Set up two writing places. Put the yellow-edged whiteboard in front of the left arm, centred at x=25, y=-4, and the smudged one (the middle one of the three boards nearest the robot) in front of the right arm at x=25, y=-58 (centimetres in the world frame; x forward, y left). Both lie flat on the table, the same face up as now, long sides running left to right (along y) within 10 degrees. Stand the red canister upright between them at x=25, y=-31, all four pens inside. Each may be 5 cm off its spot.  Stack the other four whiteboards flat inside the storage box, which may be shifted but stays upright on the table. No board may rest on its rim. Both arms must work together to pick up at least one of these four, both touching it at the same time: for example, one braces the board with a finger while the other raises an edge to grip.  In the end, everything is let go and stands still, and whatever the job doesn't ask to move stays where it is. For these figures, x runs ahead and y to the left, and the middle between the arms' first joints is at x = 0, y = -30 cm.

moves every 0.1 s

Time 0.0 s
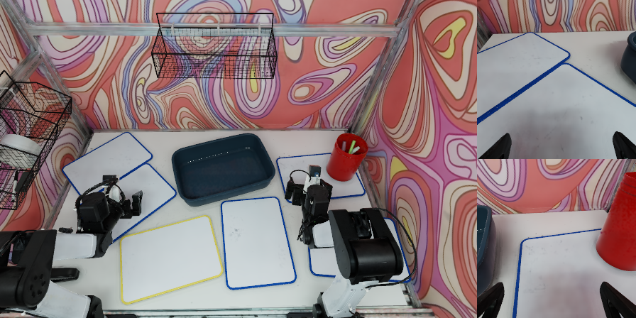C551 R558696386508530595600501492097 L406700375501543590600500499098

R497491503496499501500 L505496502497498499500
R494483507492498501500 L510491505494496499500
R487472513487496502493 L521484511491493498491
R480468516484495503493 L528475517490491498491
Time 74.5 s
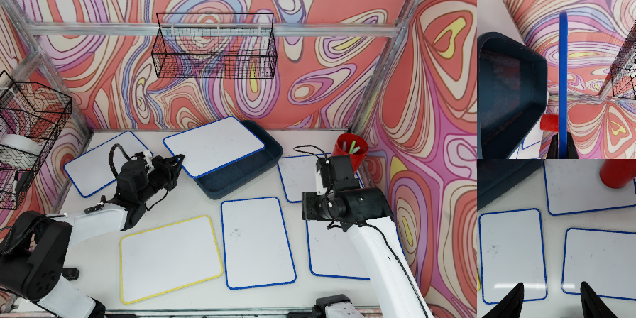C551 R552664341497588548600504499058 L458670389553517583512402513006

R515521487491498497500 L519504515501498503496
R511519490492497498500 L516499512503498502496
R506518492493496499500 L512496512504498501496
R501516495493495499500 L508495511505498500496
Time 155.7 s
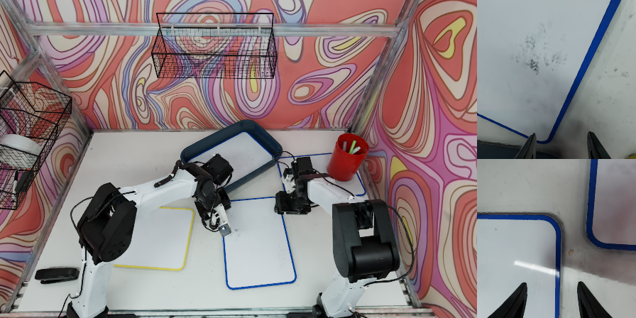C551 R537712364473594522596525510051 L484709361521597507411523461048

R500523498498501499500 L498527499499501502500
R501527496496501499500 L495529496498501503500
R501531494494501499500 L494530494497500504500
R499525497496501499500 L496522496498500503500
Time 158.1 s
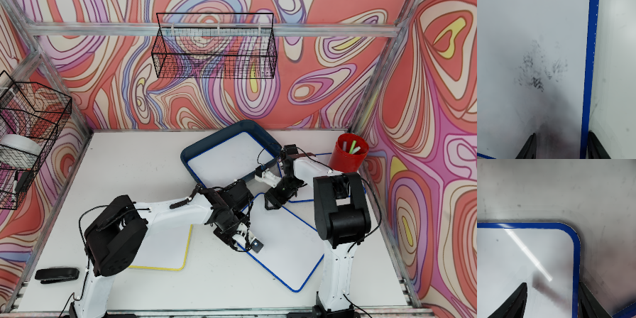C551 R528716372465594499563524574051 L502714341532595504438524425048

R480512454482467506500 L544484485498471480500
R482512450481467506500 L544484488500470481500
R485511447480467505500 L543483490501469481500
R487512444480467504500 L543485493503468482500
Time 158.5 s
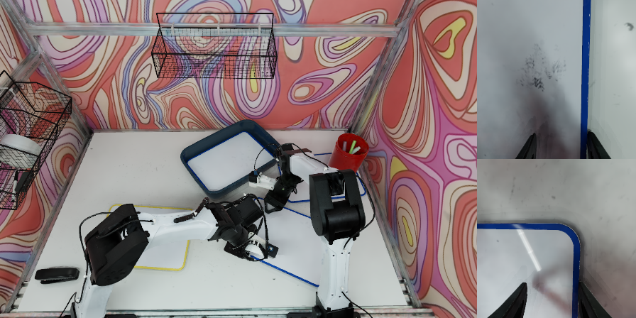C551 R527716369467594489540524589051 L510714332538592507461523411048

R491510444479468503500 L542486496503468482500
R492511448480475502500 L533487505505474485500
R496510450480477501500 L531489509506476486500
R498512452481479500500 L527492515507476487500
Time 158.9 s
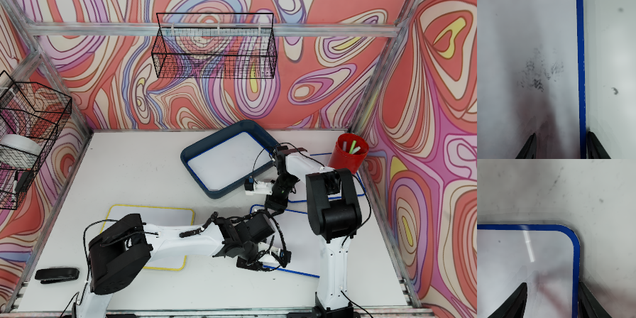C551 R525716365469593481520526594051 L517714325541590511478522405048

R500511452481480499500 L527493515508476488500
R500511452480483498500 L525492516508479489500
R501510452480485497500 L522492518508482490500
R502510453479486497500 L519492519508483492500
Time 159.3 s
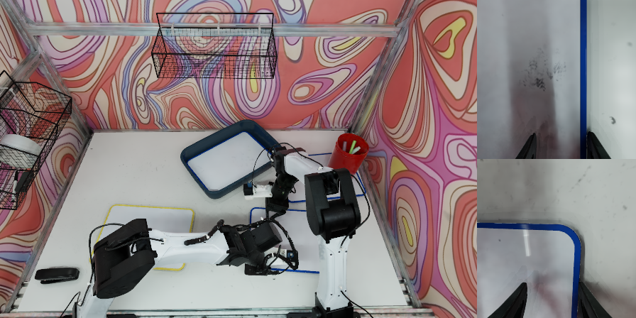C551 R525716363471593478506525597051 L522714322544588517494522403048

R503510453479487496500 L518493519509484492500
R503509452479487496500 L517494518509484493500
R504509452478488496500 L517495519509485493500
R504509453478490496500 L514495520509487494500
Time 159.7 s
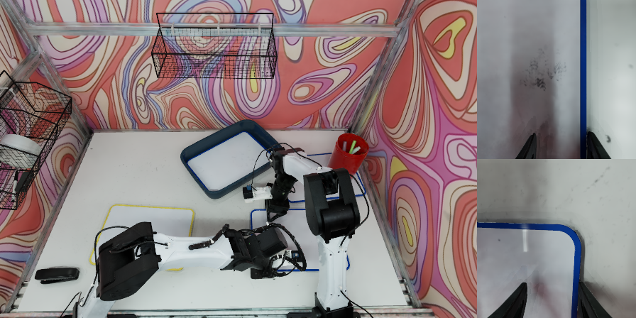C551 R525716362474593476498524597051 L526714321544587520502522402048

R504509454478492496500 L511495521509488495500
R504509454478493495500 L508497522510489496500
R504509455478494495500 L507497523510490496500
R504508455478495495500 L506497523510491496500
